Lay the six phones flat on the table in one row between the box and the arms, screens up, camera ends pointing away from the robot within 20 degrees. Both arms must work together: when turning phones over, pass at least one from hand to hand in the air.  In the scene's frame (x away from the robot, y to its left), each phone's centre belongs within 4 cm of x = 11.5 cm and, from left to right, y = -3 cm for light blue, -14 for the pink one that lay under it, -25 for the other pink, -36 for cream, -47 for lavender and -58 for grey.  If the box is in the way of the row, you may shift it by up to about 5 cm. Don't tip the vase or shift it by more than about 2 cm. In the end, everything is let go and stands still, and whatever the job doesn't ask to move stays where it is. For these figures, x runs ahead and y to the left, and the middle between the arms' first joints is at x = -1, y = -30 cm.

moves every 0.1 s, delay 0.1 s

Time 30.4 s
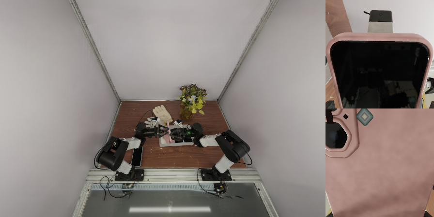C549 R509672336401501486498597523074 L507669346600501509503403477094

L506501502
L504502502
L501502502
L501502501
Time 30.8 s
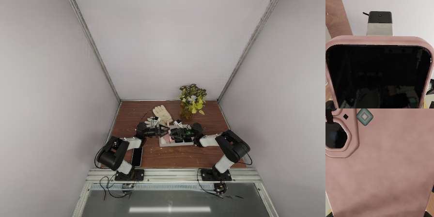C549 R509672336401501486498597523074 L508669346600501509503403476094

L501502501
L501502501
L501502501
hold
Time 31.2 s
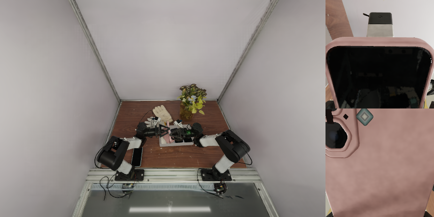C549 R509672336401501486498597523074 L508669346600501510503403476094

hold
hold
hold
hold
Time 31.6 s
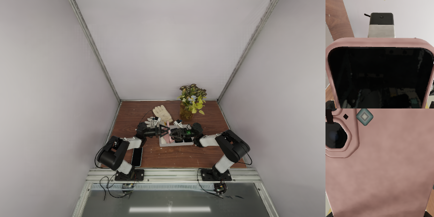C549 R509672336401501486498597523074 L509669346600501510504403476094

L500500499500500500462
L500500499500500500462
L500499499501500500479
L500498499501500500482
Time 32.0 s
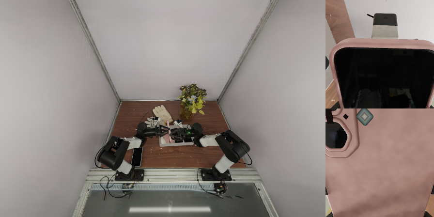C549 R509672336401501486497597524074 L509670346599502510504403476074

L500498499501501500482
L500499499501501500482
R500500500499500500521
R500501500499500500521
R500500500499500500517
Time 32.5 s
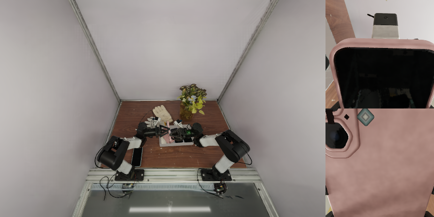C549 R509672336401501486497597524085 L509670346599502510505403477074

L500496499
L500495500
L500495500
R506501501 L494495499
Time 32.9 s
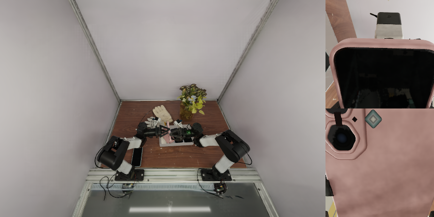C549 R509672336401501486497597523094 L509671346599503510505403477074

R512501502 L488496498
R517503503501500496500 L480498493501500504490
R522504504502500492500 L473501489500499508490
R515507503504499485500 L473508482497499516490
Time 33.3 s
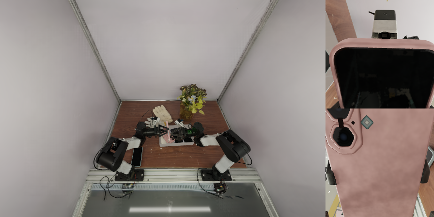C549 R512672338401502488499597523094 L506669347599504511506403475074

R507508503506498480500 L476520477493500522490
R500515503505497475500 L479530475488500527490
R500526501503499471500 L479533475487499529490
R500532499502499468500 L477536474486497531490
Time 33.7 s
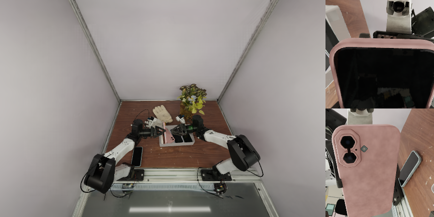C549 R513669344402516490512593534094 L499668342597520513523407473074

R500532496503499466500 L475537472486497532490
R502534495502499466500 L474534471487497532490
R504536496502499466500 L473531471488497532490
R505535497502499466500 L474528469489497531490
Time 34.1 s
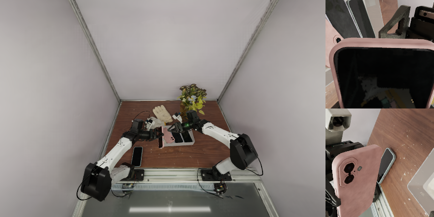C549 R510672347410543493537584540094 L493674337587548514550415482074

R505531498504499467500 L474526470489497531490
R506529498504500467500 L473525471489497531490
R507527498505500467500 L473525474490496531490
R508526499505500467500 L473527476490496531490
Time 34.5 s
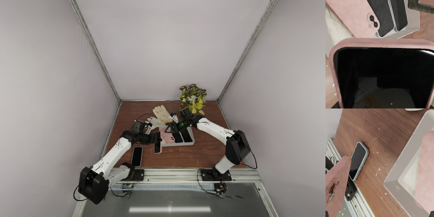C549 R508677349426567496558567545094 L488680330569571511572432487074

R509526500505500467500 L473528477490495531490
R510525501505500467500 L473529479490493531490
R512524501505501467500 L473529480490492532490
R512523500505501467500 L472529481491491532490
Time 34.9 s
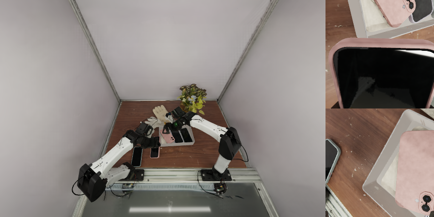C549 R506682352447584503574545550094 L483687324547588507588454488074

R513522500506501467500 L471527482491491532490
R514521500505501468500 L470527484492490532490
R515520500505501468500 L469527484493490532490
R519516501503502473500 L471531486494491527490
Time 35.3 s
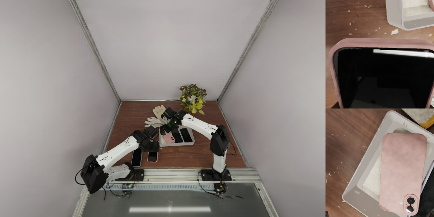C549 R504687354470595510582520553094 L479694319522598503597478492074

R522513501502503477500 L473532488495491522490
R523509498500503483500 L476527490496492517490
R519506496498503488500 L478528489496494514490
R515505493497501491500 L481525491497495510490
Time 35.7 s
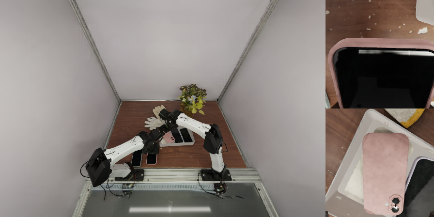C549 R506689356486598515585504553094 L477701317507600502600493496074

R511505492497501493500 L482525491497495509490
R511505492497501494500 L483523491496496508490
R510505493497500494500 L483521491496496508490
R508505493497500495500 L483518491496497508490
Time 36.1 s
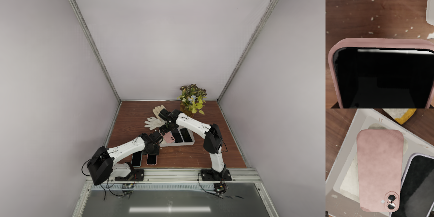C549 R508689356489598515586502552094 L477706318506600503600494497074

R505504495498500496500 L483517491496497508490
R502502497 L482517490496496508490
L482518490496496509490
L481517489495497509490
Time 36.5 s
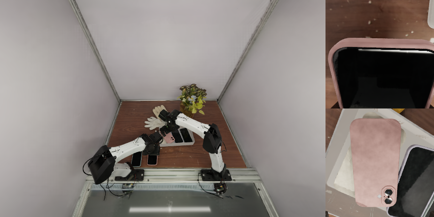C549 R509691355493599513586499552094 L477709318507600503600493497074

L481514489495497509490
L481511489496497509490
L481509489496497508490
L480509488495497509490
